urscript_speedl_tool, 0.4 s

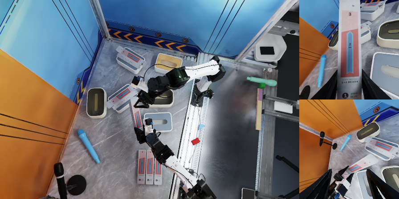R -60 952 279, -75 61 -25, 17 55 82, 79. L -61 1133 166, -59 49 64, 80 47 37, 48. Camera 1299, 0 96 29, 100 0 0

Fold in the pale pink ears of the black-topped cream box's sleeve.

speedl(in_tool([-0.085, -0.039, -0.179, 0.35, 0.03, -0.98]), a=5) # right
rq_move(36) # right
speedl(in_tool([0.016, 0.109, -0.093, -0.69, 0.74, 0.20]), a=5) # left
rq_move(155) # left
